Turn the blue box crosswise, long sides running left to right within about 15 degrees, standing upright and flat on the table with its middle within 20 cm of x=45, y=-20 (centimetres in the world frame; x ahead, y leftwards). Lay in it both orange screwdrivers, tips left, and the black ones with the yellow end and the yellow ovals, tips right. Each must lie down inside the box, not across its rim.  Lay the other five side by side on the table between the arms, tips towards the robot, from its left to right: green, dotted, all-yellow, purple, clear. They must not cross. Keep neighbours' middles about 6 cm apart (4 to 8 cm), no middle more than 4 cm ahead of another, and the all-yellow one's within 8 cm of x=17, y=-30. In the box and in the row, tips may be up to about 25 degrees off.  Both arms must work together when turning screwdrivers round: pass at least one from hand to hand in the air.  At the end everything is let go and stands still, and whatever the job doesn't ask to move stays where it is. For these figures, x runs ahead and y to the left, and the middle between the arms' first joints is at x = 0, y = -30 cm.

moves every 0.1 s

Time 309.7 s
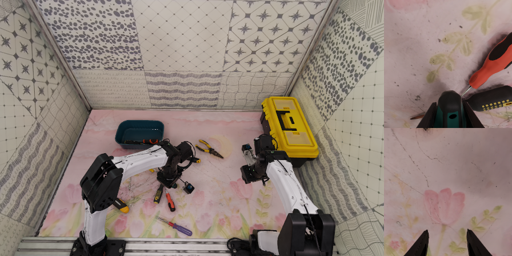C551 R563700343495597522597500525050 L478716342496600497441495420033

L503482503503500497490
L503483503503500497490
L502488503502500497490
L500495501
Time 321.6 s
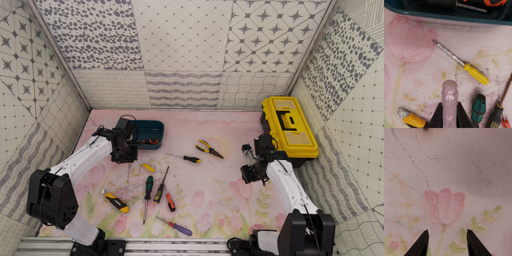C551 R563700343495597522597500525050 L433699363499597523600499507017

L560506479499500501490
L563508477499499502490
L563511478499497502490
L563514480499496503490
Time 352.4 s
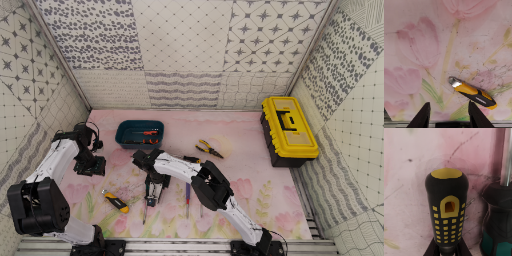C551 R467725341499600501402499518019 L402699345500600499600500498049

R512490495497500495489
R510476496498501496489
R507462497498501497489
R503458500
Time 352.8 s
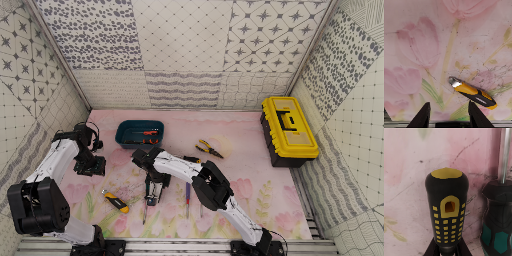C551 R467720341500600500402500518019 L402700345500600499600500498049

R501460501500501500490
R506476498
R509487496498501497490
R508491496498501497490
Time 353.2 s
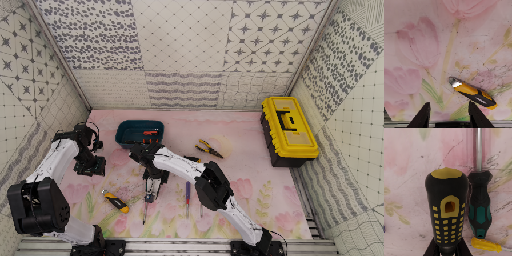C551 R466714342499600501402499518019 L402700345500600499600500498049

R506491497
R506491498
R505491498
R504492499
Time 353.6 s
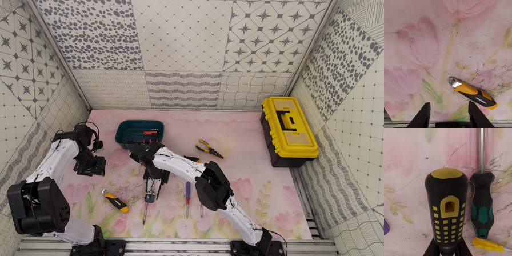C551 R467714341501600500402500518019 L402700345500600499600500498049

R503494500
R502496500
R501498500
R499498500
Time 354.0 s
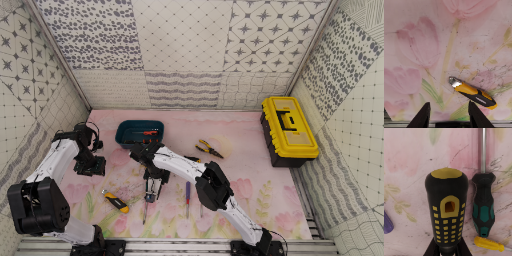C551 R468712341502600500402502518019 L402700345500600499600500498049

hold
R499498501
R499498501
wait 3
R499499500501505501490
R499499500501510501490
R499499499501522501490
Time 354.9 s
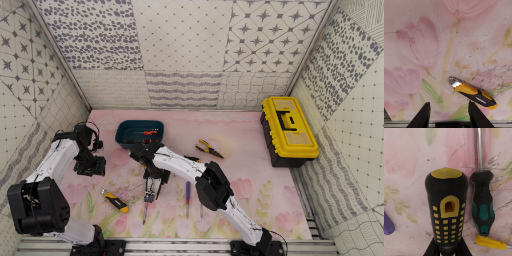C551 R468712341502600500402502522019 L402700345500600499600500498049

R499499498501533501490
R499499496501542501490
R500500495501548501490
R499499493501552501490
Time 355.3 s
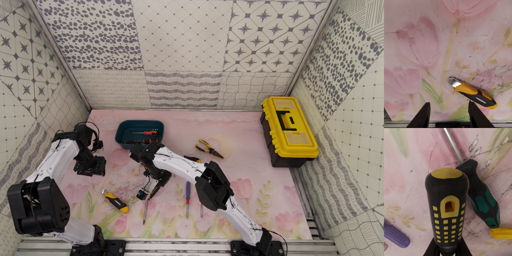C551 R468713340503600499419502559019 L402700345500600499600500498049

R498497493501554501490
R496495493502554502490
R497495492502555502490
R497495492502555502490
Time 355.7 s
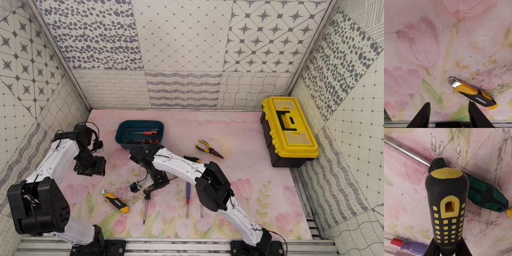C551 R468714339503600499454502589019 L402700345500600499600500498049

R497496493502555502490
R496496493502555502490
R496497493502555502490
R496496493502555503490
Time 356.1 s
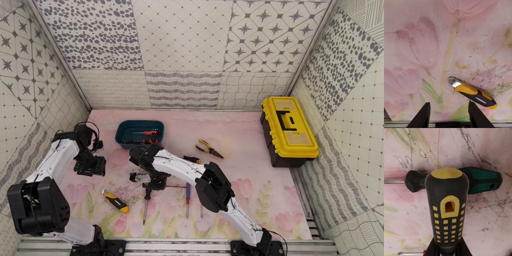C551 R468714337504600499505501600019 L402700345500600499600500498049

R496496493502555503490
R495495493503555503490
R494495494503555503490
R494496493503555503490
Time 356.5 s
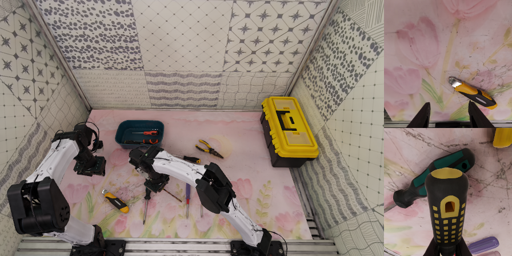C551 R469714336504600498560499580019 L402700345500600499600500498049

R494497493502555503490
R494497494502555503490
R493496494502555504490
R492498495503552505490
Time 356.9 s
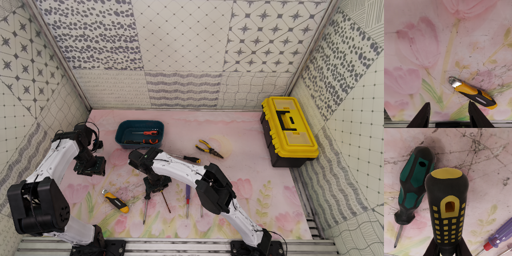C551 R468714335504600498590497544019 L402700345500600499600500498049

R491499496503548505490
R491507497503536505490
R491515498503525505490
R495522498502515503490
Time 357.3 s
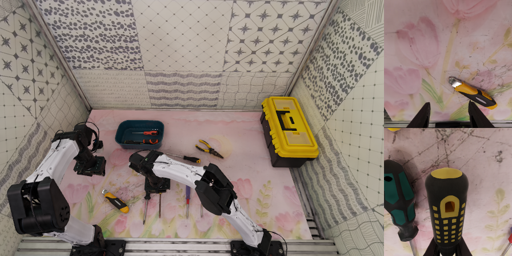C551 R469718333503600498600497504019 L402700345500600499600500498049

R496525498502508502490
R494518499502504503490
R495515499502501502490
R494509499
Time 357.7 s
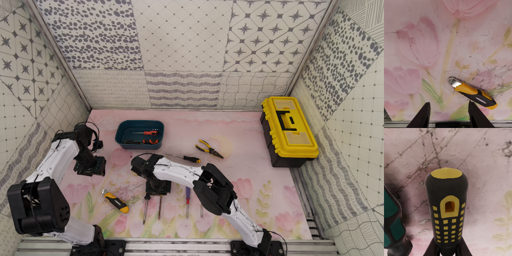C551 R469722333503600498600497498019 L402700345500600499600500498049

R495507499
R497507498
R497507498
R498507497
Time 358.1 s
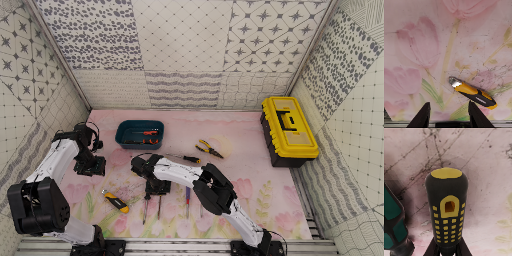C551 R468723333502600499600498498019 L402700345500600499600500498049

R498506497
R498505498501499500526
R498503500501500500526
R499501501501500500520
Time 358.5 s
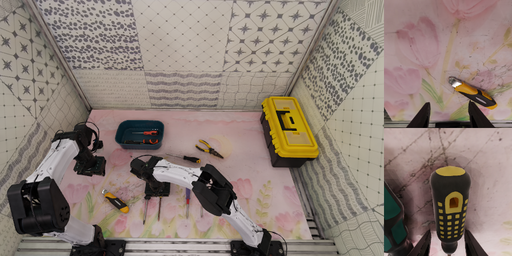C551 R467724332501600499600499499044 L402700345500600499600500498049

hold
R501501501
R502501501
R502501501
hold
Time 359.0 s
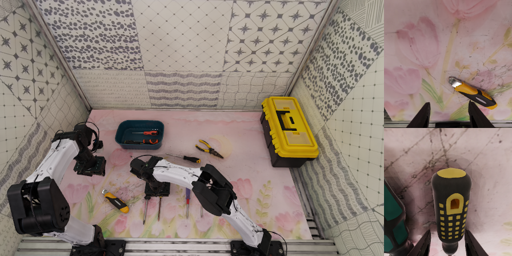C551 R467724333501600500600499499044 L402700345500600499600500498049

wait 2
R506492497498500498500 L505500502500505500500
R511483495497500496500 L509500504500511500500
R506465497498500498500 L520500509500525500500
R497449502500500502500 L529500514500538500500
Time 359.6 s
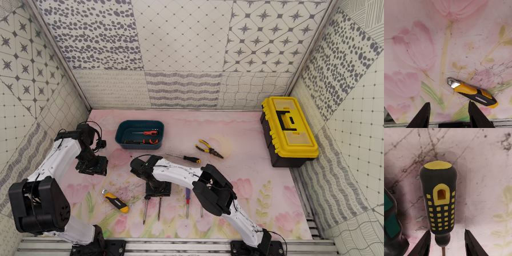C551 R469723331505600498600495499044 L403700346500600499600500491049

R503446505502500505500 L536500517500548500500
R517453503502500504500 L538501518500552500500
R546464499 L538502518500554500500
R565472499 L538503518500556500500
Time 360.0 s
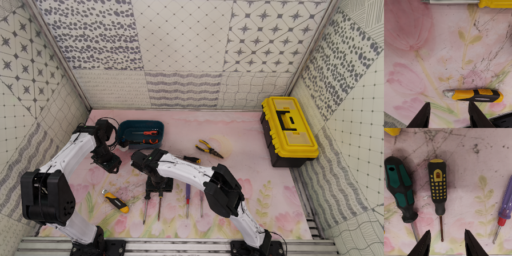C551 R475709331502600500600498499044 L417700352500600499580500440049

R576477502 L538505518500557500500
R574479505501499502500 L538506518501557500500
R570482505501497503500 L539507518501558499500
R569485503501496503500 L539507519501558499500
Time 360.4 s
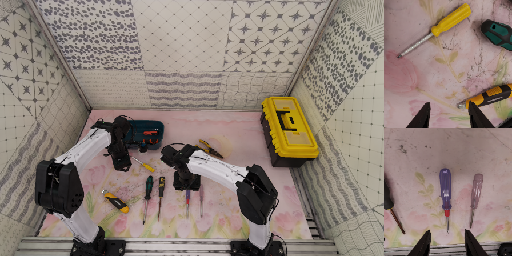C551 R502703331504600498600496496044 L429702357499600498536499407049

R570488502501496503500 L539508520501558499500
R571489501501496503500 L540510520501558499500
R571490502501495503500 L539511518501557499500
R570492501501494503500 L538512517501555499500
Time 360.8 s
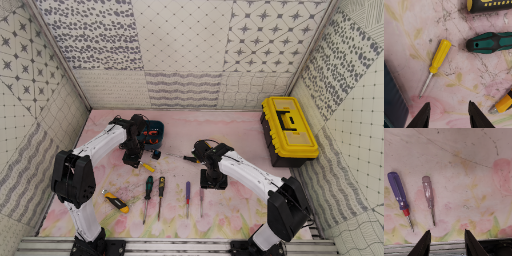C551 R527700331502600499600498493044 L441705363499600499481499402049

R571495500501493502500 L530510513500546500500
R571497498500492502500 L523508510500536500500
R569498497500492501500 L513505505500523500500
R567499497499491501500 L507502501500514500500
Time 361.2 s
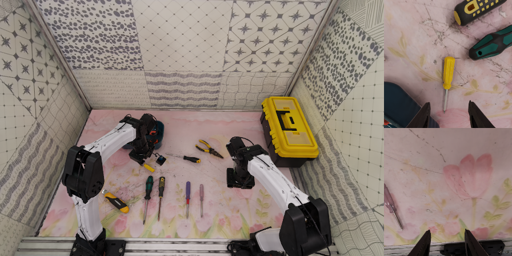C551 R551700332502600500600498490044 L448707366499600499451499413049

R550499496499490502500 L504501500500508500500
R536500496499489502500 L504501499500505500500
R516499496500489502500 L504502499500504500500
R505499497500491502500 L504502499
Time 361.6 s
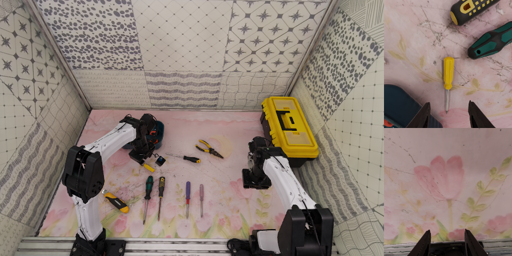C551 R564700331502600499600498495044 L448707366499600499447499415049

R499498498500494502500 L503502499
R498498498500496502500 L502502500
R498498498500498502500
R498498498
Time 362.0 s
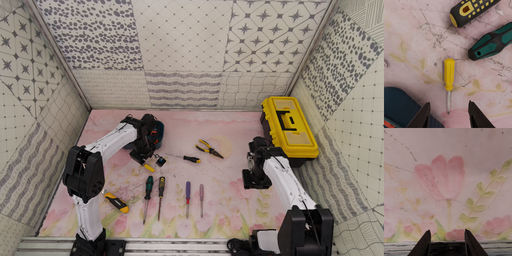C551 R564700331502600499600498498044 L449707366499600499446499416049

R498498498
R498498499
R498499499
hold
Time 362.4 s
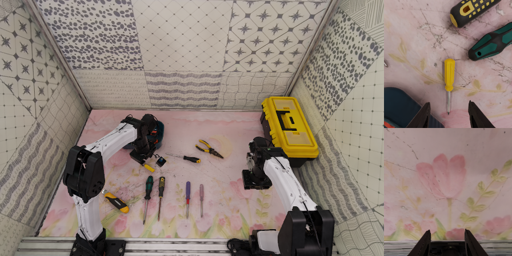C551 R564700331501600499600499499044 L449708367499600499446499416049

hold
hold
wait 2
L501506503502500499500
L503513507504501498500
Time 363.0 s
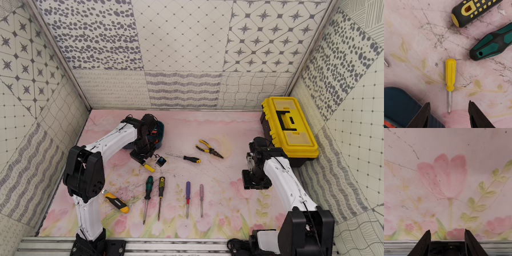C551 R563700331501600499600499499044 L449708367500600500446500416049

L502528505503501499500
L500539501500502500500
L498542498
L498540497499502500500
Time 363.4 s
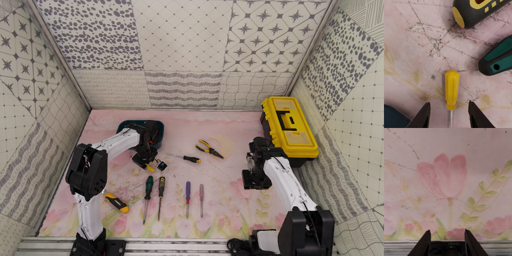C551 R563700331501600499600499499044 L449719366499600499445499417049

L498528498
L499518501500501500500
L499509502
L498505500
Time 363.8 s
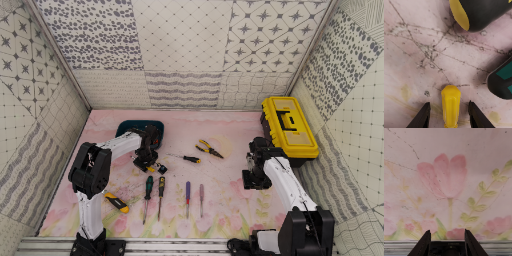C551 R563700331501600499600499499044 L449724366499600499444499417049

L498503499
L498502499
L498502499500500500491
L498502499500500500491
L497502497499500500461
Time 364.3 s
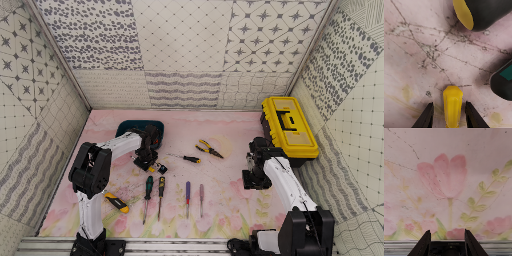C551 R563700331501600499600499499044 L449725367500600500443500418032

L496502494498500500466
L496497491497500501484
L496492489496500501490
L496479488495500501491
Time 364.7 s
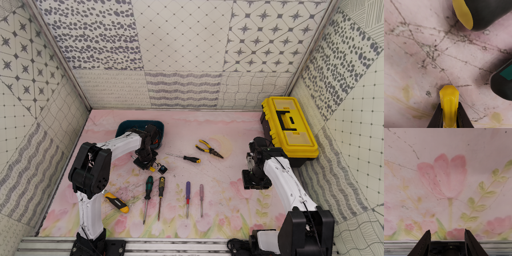C551 R563700331501600499600499499044 L449725367500600500443500418017

L495466488495500502491
L497451492497499501490
L500440499
L500437501503499498490
